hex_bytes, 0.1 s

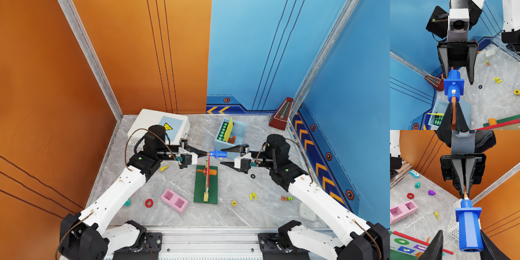R 108 586 359, -98 14 17, 3 -67 74, 45. L 30 564 359, 99 15 5, -6 68 -73, 5. Camera 900, 0 77 64, 100 0 0

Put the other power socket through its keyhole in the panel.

8017FC81380C8027FE82F800800800800800800FFF
